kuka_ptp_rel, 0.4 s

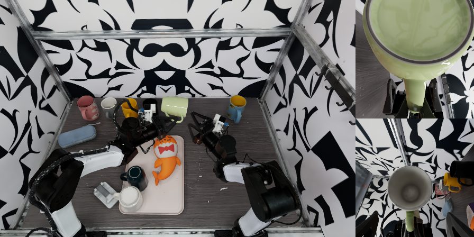R joints 16 92 32 70 -23 91, 394 -128 238, 77 61 16, 15 7 -99, 93. L joints -35 104 60 48 25 -80, 389 -59 247, 49 -87 2, -18 -7 98, 12. Camera -118 -64 897, 62 -1 -78, -1 -100 0

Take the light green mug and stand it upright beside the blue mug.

R: PTP_REL {A1 4.85, A2 4.65, A3 6.11, A4 -1.53, A5 4.68, A6 -0.96}
R: GRIP(94.0)
L: PTP_REL {A1 0.00, A2 -0.05, A3 0.05, A4 -0.10, A5 0.00, A6 0.00}
L: GRIP(0.0)
